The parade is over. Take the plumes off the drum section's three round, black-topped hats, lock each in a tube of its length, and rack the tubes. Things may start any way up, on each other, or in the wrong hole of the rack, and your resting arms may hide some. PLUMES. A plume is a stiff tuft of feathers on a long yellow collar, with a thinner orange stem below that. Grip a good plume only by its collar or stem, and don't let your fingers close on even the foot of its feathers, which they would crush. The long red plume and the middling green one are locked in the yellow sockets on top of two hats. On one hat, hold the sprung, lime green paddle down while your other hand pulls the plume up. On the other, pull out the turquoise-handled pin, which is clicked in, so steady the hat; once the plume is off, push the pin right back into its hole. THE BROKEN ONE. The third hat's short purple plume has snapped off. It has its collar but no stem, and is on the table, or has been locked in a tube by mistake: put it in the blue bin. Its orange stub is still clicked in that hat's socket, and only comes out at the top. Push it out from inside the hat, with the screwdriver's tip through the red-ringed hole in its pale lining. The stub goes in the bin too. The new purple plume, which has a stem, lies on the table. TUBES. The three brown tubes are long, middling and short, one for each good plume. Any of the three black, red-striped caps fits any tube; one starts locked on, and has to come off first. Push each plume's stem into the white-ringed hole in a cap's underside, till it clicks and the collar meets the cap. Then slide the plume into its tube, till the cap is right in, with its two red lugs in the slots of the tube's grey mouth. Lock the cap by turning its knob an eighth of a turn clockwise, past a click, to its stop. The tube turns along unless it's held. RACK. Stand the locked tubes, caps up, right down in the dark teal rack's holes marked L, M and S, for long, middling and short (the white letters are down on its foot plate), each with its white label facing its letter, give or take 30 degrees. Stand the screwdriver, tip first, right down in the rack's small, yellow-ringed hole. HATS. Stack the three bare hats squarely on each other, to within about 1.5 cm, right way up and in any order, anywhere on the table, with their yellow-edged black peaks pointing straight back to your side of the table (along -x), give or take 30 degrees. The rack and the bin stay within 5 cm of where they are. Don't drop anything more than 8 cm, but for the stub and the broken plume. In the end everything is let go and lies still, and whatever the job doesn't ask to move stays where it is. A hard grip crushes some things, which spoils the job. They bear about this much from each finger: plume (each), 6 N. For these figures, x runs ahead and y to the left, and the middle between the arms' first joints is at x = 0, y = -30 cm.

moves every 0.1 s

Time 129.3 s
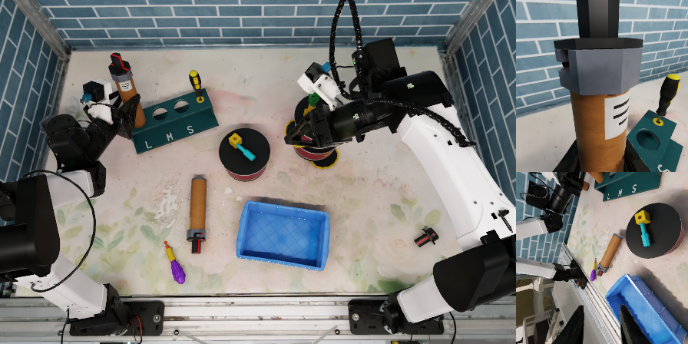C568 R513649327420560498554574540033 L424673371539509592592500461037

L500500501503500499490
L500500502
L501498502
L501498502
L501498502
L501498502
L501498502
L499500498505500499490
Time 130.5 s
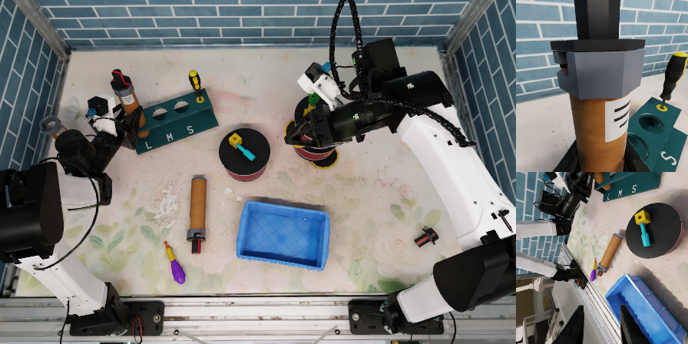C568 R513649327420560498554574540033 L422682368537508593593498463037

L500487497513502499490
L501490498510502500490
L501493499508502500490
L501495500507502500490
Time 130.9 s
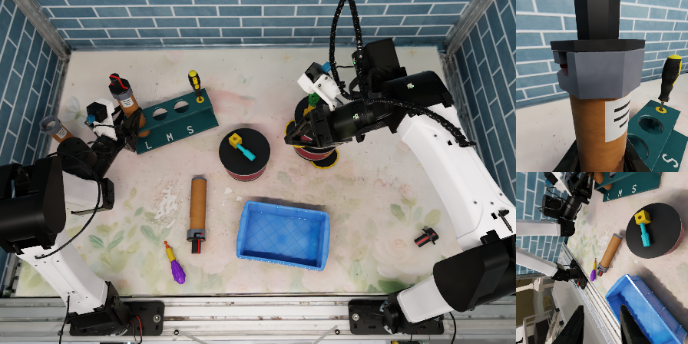C568 R513649327420560498554574540033 L422682368538501593593499462037

L501499500505502500490
L501498500504501500490
L501501501
L501504501
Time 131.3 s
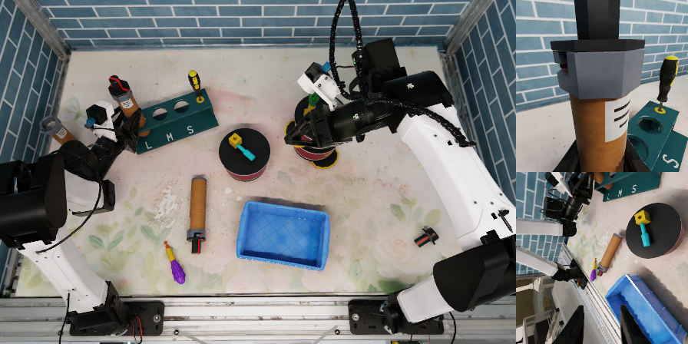C568 R513649327420560498554574540033 L422682367538498592592500462037

L501503501
L501503502
L501503502
L501503502
L501503502
L501503502
L501503502
L501503502
R513501492500504494500 L501501501
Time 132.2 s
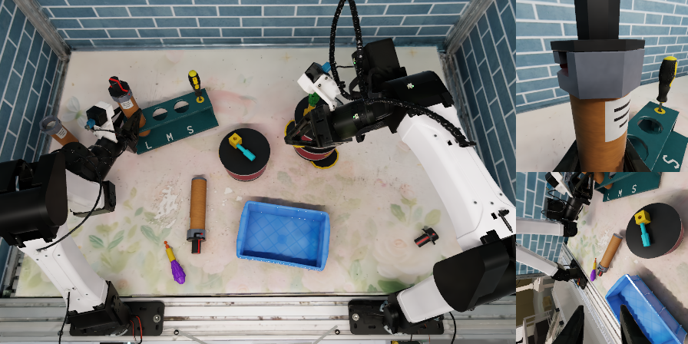C568 R513650327420560498554574540033 L422682367538497592592501462037

R526501484501508488500 L500499500
R526500483501508488500
R534500481501512486500 L500499500499501500524
R540504483500516485500 L500499500499501500524
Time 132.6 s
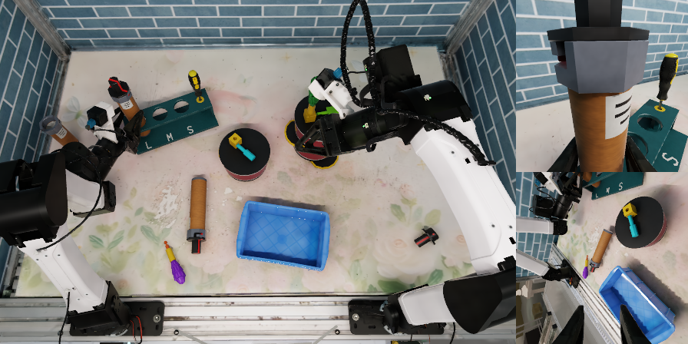C568 R520649323426568505564567538033 L422685367538501592592498462051

R535509486497515487500 L500496500501500501516
R538512488496517487500 L498480498507500502500
R541514491496519487500 L496473495510500503500
R546519491494523486505 L493467487510501503500
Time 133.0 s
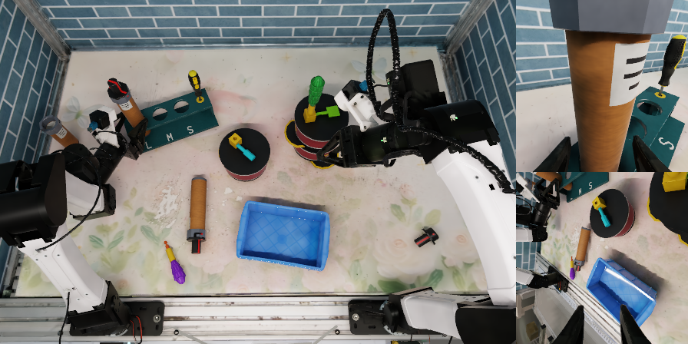C568 R531652319436576514576559525034 L421690365537508592593494463059

R547518492494525485505 L492460482512501503500
R545518494493525486500 L491453476513502503500
R544520495492525486500 L492452472514503504500
R542522496490525486500 L497458477507501501500
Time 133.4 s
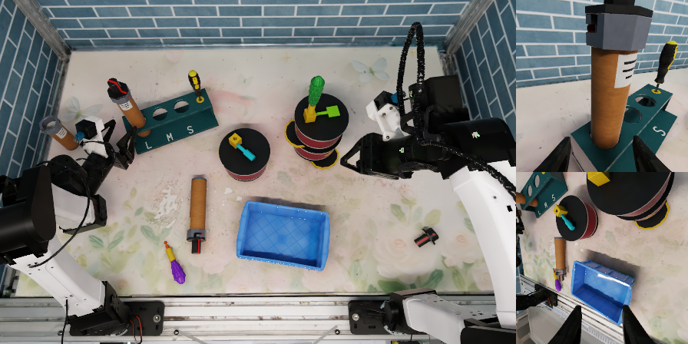C568 R543657318451584523586550503037 L416686356535508593594493466059

R540522495489525486500 L502464484500499498500
R540522494490525486505 L507471490493497495500
R540522492490525486505 L505480493488494493500
R541522489490525485505 L507490493484492492496
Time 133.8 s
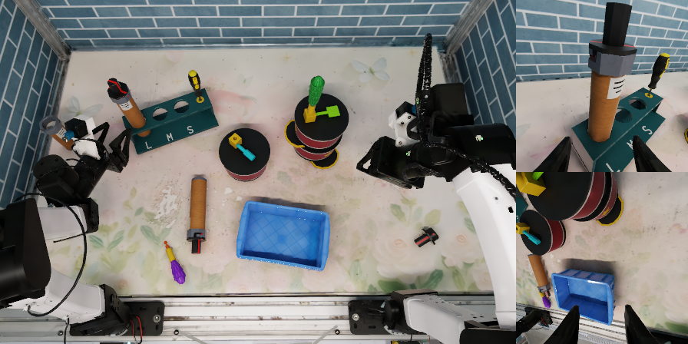C568 R553663317466591523590538479042 L417680352531515594595486471059

R540522488491525485500 L506496493481491492500
R541522484492526484500 L506497492480491493494
R541523481493526483500 L505496493480491493500
R542522478495526483500 L506492495481490494494
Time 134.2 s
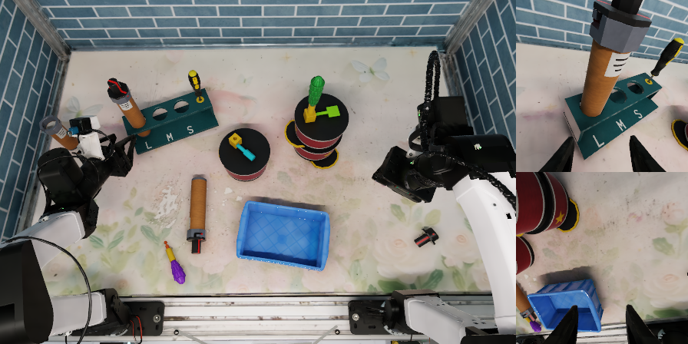C568 R563670313484597520587524457043 L420684347526537589595472484052

R543522476496526482500 L506490495481490495500
R543522474499526482500 L508490494482490496494
R542522474501525481500 L507489493482490497500
R533515482502520485500 L505488496488493499500
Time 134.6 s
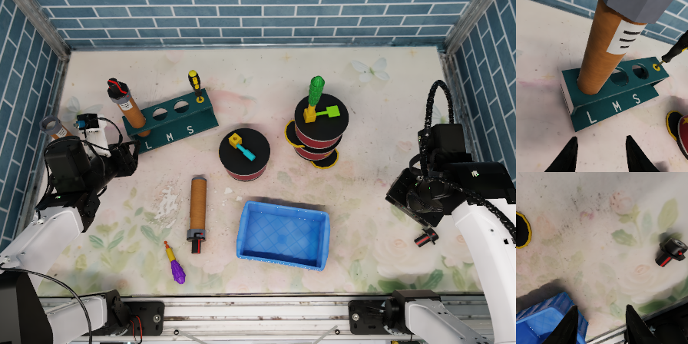C568 R573678303502598518578510439043 L423686344521558579594466500046

R532515483503519485500 L505486494489493500500
R534517482504520484500 L507486493489492500500
R530517481503518486500 L507481496493494500500
R530518480505518485500 L508480495493493501493
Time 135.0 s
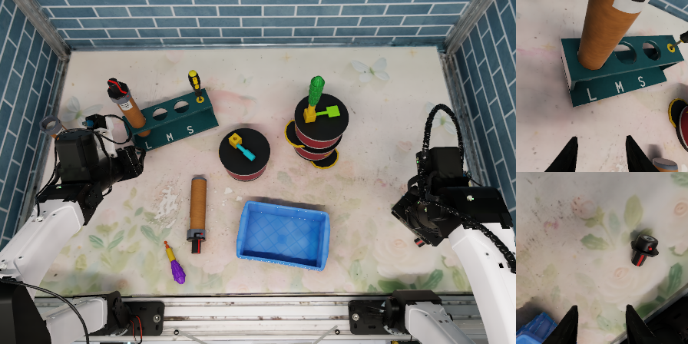C568 R579683297515597518569503428043 L425689339517572567594468511045

R531520481507518484500 L508482492492493502493
R528520481506517485500 L509481495494494502500
R525523483508515485500 L509481492494494502500
R522527487511514484500 L509483489493493503500
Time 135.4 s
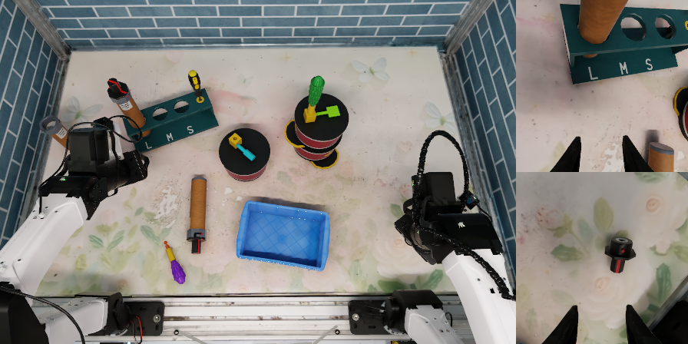C568 R585692290527594520560499420043 L428691333512582556594473520040

R520531487511512484500 L511483488493493503500
R517518494510510487500 L514484482492493503500
R515504502508509490500 L515486476491492504500
R513496506507507493500 L513486478493492503500
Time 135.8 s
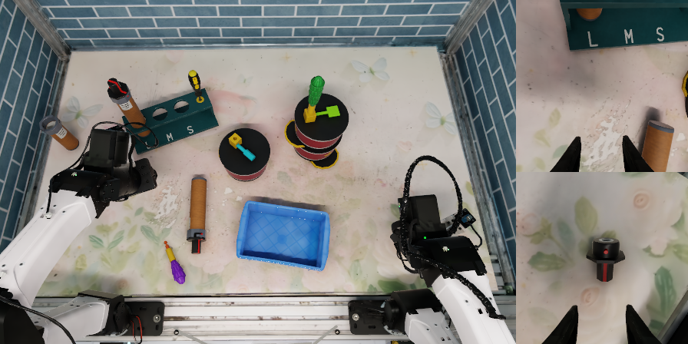C568 R587698287535590525555502416043 L434692324507591541594481527040

R511497503504505494500 L512486475494492502500
R510498501502504494500 L512485473495491501500
R509499499502504494500 L516485470494492501500
R508499498501503495500 L517486467495492500500
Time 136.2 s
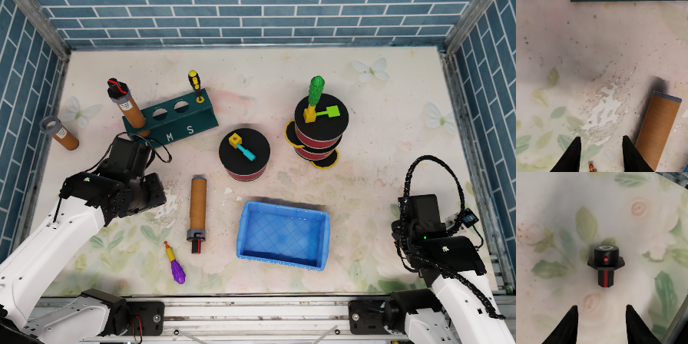C568 R588697288539588526552502415043 L439693313502596529594488533040

R506500498500502497500 L515487466495492499500
R503499499 L514488465495491499500
L513492463494491499500
L512496460493492499500
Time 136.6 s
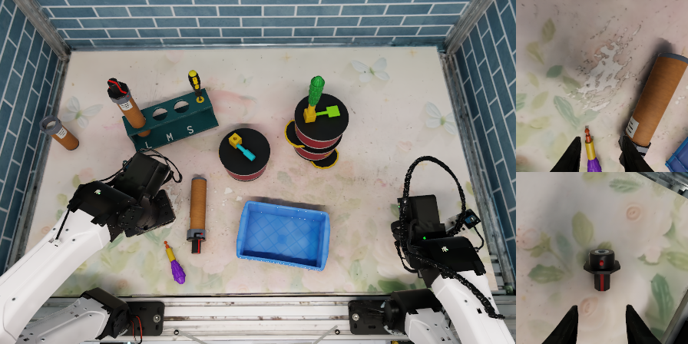C568 R589697288541587526552501414043 L444692301502598520592491537040

L510498460493492499500
L506498472495493499500
L504502476495492499500
L503505479494493499500
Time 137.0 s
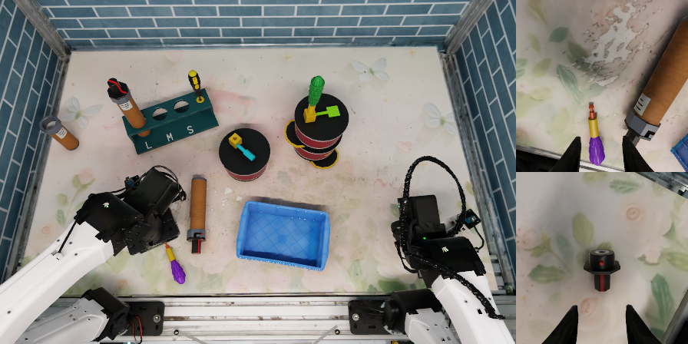C568 R589697288541587526552501414043 L446693291499599513590495543040

L504507479494494499500
L505505482495495499500
L505504485496495499500
L505503487497496499500
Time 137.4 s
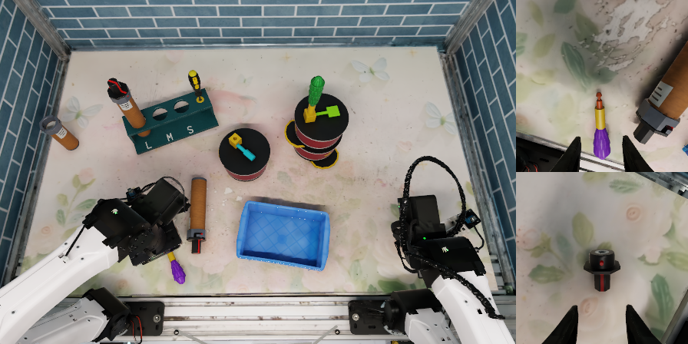C568 R589697288541587526552501414043 L446696286497600507589499546040

L504503489497496499500
L504501491497497498500
L504503495498498498500
L504504497
